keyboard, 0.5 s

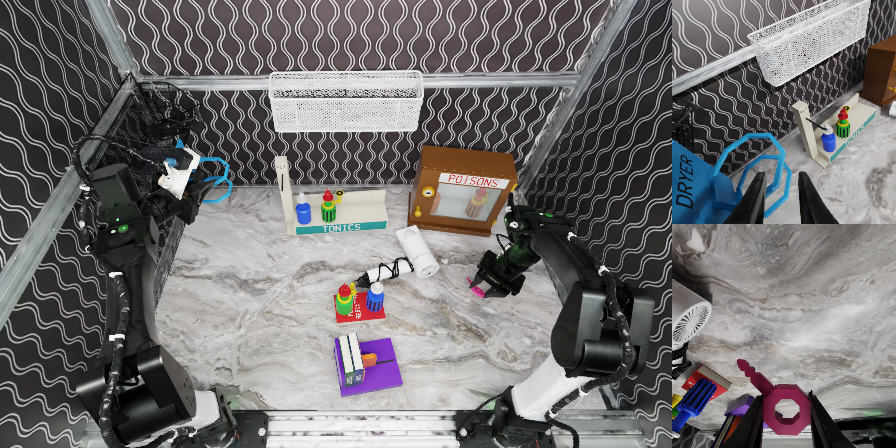R 349 778 414, -29 96 -2, 75 21 -62, 33. L -284 526 535, 45 26 85, 81 28 -52, 26. Camera 888, -1 78 62, 100 1 0

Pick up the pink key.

R> a54 r17 w7 k5 e3 j8 x11 L> d39 f26 s7 i6 e8 j3 x1
